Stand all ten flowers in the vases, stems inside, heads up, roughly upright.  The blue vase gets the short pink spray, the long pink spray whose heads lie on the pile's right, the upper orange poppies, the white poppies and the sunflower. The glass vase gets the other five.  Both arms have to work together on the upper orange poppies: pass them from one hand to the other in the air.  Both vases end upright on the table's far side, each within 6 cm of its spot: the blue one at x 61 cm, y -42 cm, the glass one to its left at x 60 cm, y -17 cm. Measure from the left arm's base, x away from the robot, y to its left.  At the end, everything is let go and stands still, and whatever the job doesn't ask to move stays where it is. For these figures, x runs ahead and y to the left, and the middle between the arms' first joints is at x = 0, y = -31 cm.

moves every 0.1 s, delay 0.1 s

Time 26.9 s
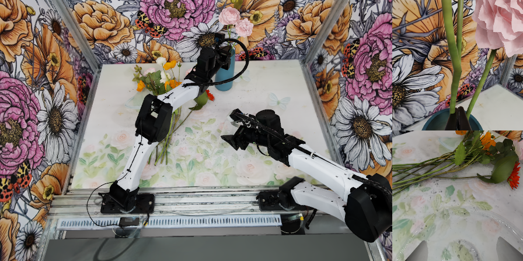C561 R523690354429552547556501583072 L531663444556503583583492444010

L502498501501501500518
L502499501
hold
hold
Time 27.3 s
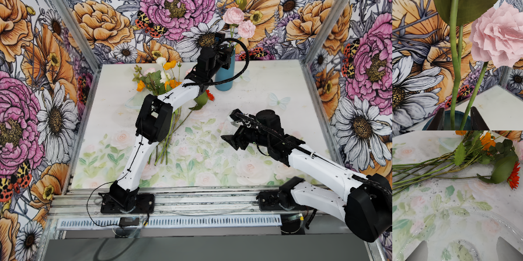C561 R523690354429552548556501583072 L531663445557502582582492444028

hold
hold
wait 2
R500492500 L492497489
R501483500 L484494478
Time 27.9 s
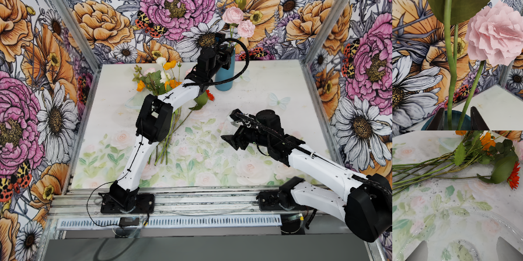C561 R523690354429552548556501583072 L532663444557502582582492443028

R500478500 L476492467
R500473500 L472486461499499501500
R499468500 L472478460
R499462502504500502490 L470474461499498499500
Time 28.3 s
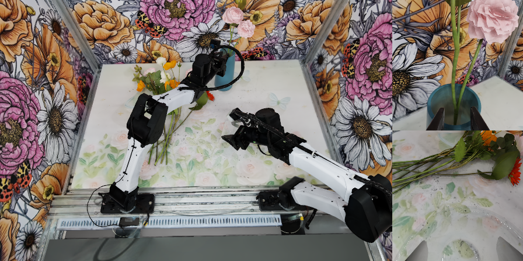C561 R524689353431557545557503582072 L524667434557510582582492444028

R498457504506500503490 L467472461498496500500
R496453505507499505490 L467472465497495500500
R501452511508503505490 L465482467491493502500
R507453515509507505490 L463496470485491504500
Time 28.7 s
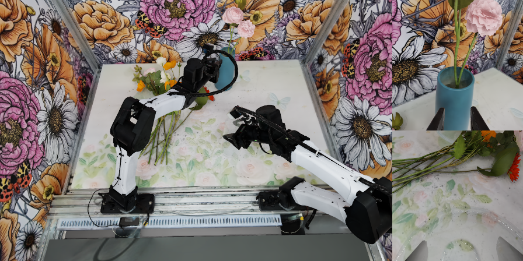C561 R525685353433559545558504581072 L515662423554516582584491446028

R518459523509513505490 L460511470479489507500
R527464530509519505490 L458520470476488509500
R533468536509523505490 L456524469474487510505
R534469537509525504490 L455526467473487510505
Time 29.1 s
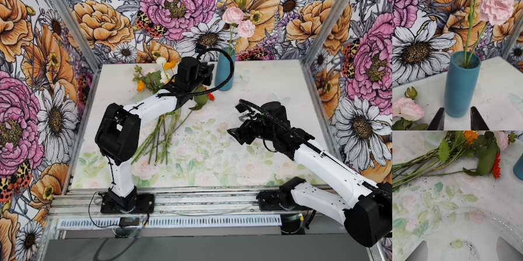C561 R534684360443560557572503569072 L506665416545537581589488456031

R535470537510525504490 L453528465473487510500
R535470539510526504490 L453528464473487511500
R536470540511526504490 L453526463473487511500
R535470542511526504490 L454524462473487511500
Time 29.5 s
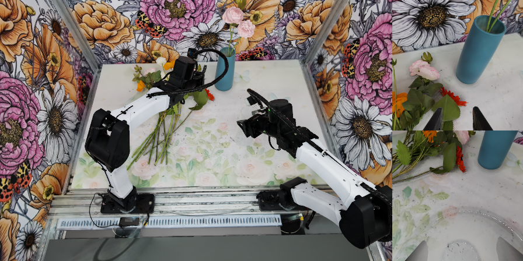C561 R544685367459561567586502551072 L496673408534558574594487467032

R530472538512523504490 L455518463475487510500
R525473535513519504490 L455512463476487510500
R516477529514513504490 L454510462476487510505
R510481524514509504490 L456510463477488510505
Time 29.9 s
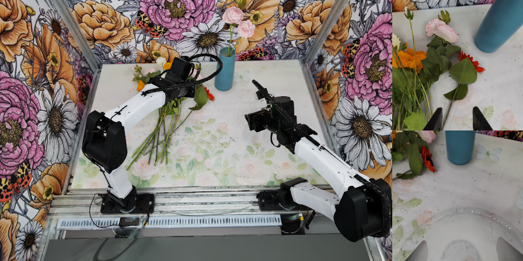C561 R553688375474561574594501533072 L484681399519580557598490482036

R504483518512506504490 L464507468483490508500
R502484515511504503490 L469508470484492508500
R501484514511503503490 L472507472486493507500
R501486512510502503490 L474504476487493507500
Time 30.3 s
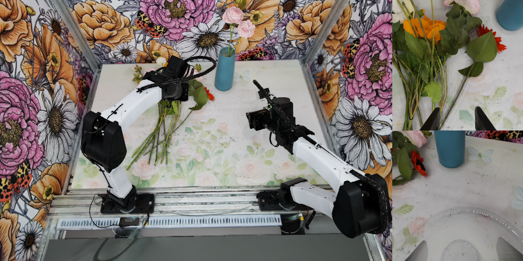C561 R554689377475559577595501530072 L477683393512588547599493488037

R501488510509502502490 L476505478489494506500
R501489509508502502490 L481505481491495505500
R501492508506502501490 L484507482491495505500
R501494507505502501490 L485506484492496505500
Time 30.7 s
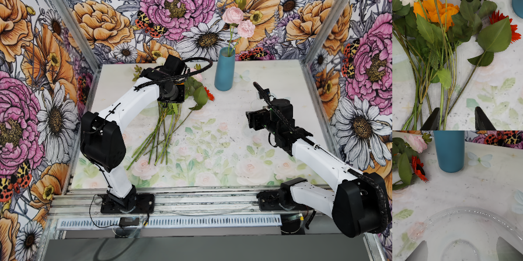C561 R553689378474556579595501530072 L473684390508591540600495493037

R502497506505501501490 L485506485492496505500
R502499505504501501490 L484507485492496505500
R502502504503501501490 L484509485491496505500
R502503503 L486508485492496505500
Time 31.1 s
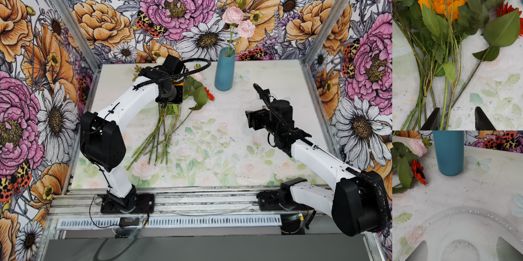C561 R553690379474553581595501530072 L471685388505593536600497495037

R502503502 L489507487493497504500
R503502501 L491505488495497504500
R503503501 L492504490496497503500
R503503501 L492504491496498503500
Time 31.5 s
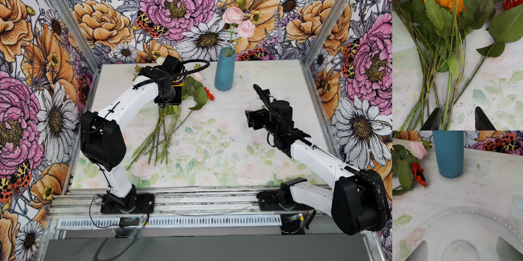C561 R553690379474552582595501530072 L470685387504594534600497496037

R503503501 L492504491496498503500
R502503500 L492504491496498503500
R502503499 L493503492497498503500
R501503499 L495502495498498502500
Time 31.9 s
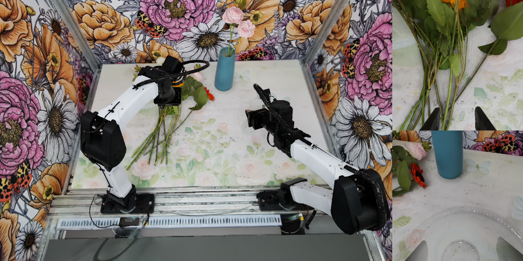C561 R553689380474551582596501529072 L469686386503595532600498497037

R501503499 L496502497
R501503499 L497501498
R501503499 L498501499
R501503499
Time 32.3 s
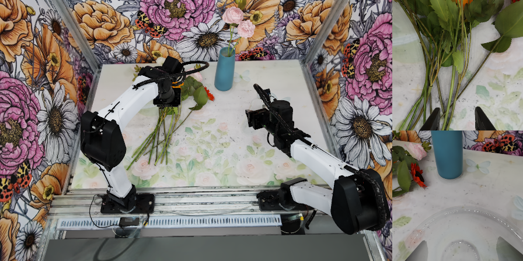C561 R554689380474551582596501529072 L468686385501595531600499498037

R501503499
R501503499
R501502499
R501502499
R501502499
R501502499
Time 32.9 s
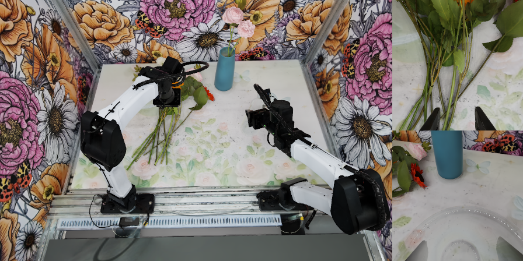C561 R554689380474551582596501529072 L468687385501595531600500498037

R501502499
R500502499 L501498501
R500502499 L501498501
R500502499 L501498501
R500502499 L501498501
R500502499 L501498501
R500502499 L501498501
R501502499499500499524 L502504512505500500500
R500502499499500499524 L504510524509499500500
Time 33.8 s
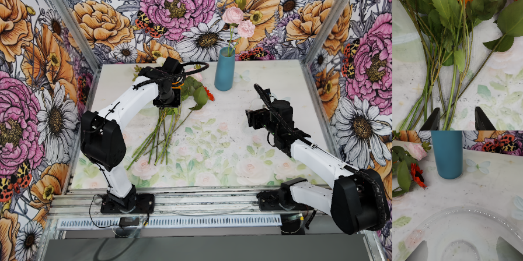C561 R554690380474551582596501529076 L468687385501595531600500498037

R503499491499500499519 L505517536513499500493
R504491485 L506522543515498500493
R504486481504500501500 L506525546515498501500
R506481473505500501500 L507528547514498501500
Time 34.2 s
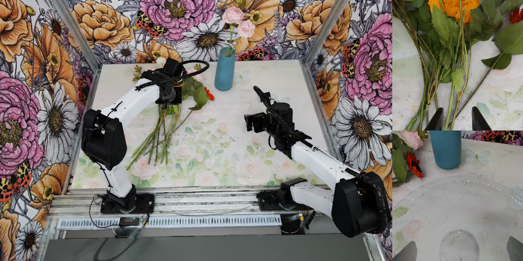C561 R556692375476555580596501528094 L469691394500590543600499501030

R507481467504499501500 L507526548515499501500
R506485472503499501500 L505520539512500501500
R507488469 L504520533510500501495
R508492466 L503520529507501501495
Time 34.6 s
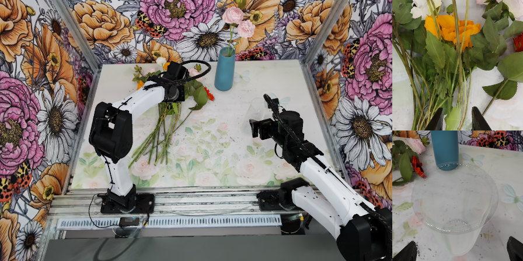C561 R559687366476552582596500527094 L470697405499585552600499503028

R506495470 L502519523505501501500
R516488477504502501500 L501523520503501501500
R526486483506505501500 L501524520
R524489487505504501500 L502522518
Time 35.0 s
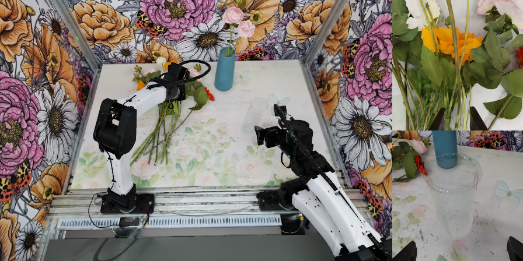C561 R565684358480550585597500523094 L470702410499583555600498504026

R524485494508504501500 L502518513
R524483501510502502500 L502510509
R528479505512503502500 L503504508502502501500
R528474508516501502500 L503504507
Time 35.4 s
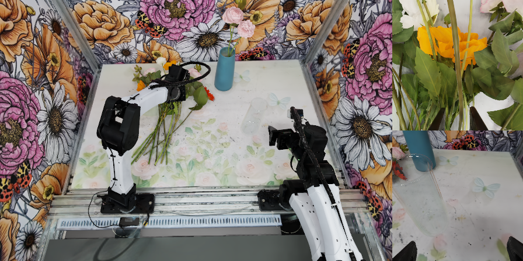C561 R581683356495546589600501506094 L470705412499583555600499504026

R524469512520497501500 L502504506
R520467514521495501500 L502504506
R513470520522488501500 L502505506501502501474
R506472525523481500500 L502504504500501501474
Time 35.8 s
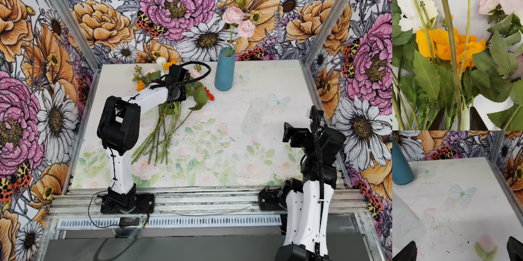C561 R592680359500537593600505499094 L470706412499583556600499503009

R498476528524474499500 L501501503500501500491
R492474529525470498500 L501500502
R487470528527468496500
R487467525527469494500
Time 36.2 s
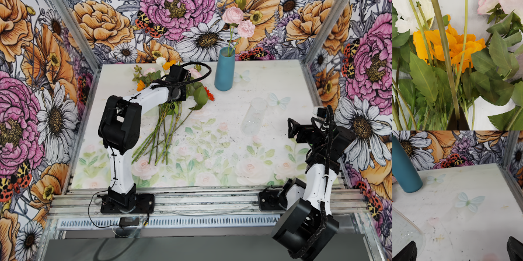C561 R595685368477527594597515520094 L470706413499583556600500502001

R488466516525475493500
R489466512523478492500
R490467510522481493500
R492474510518483494500
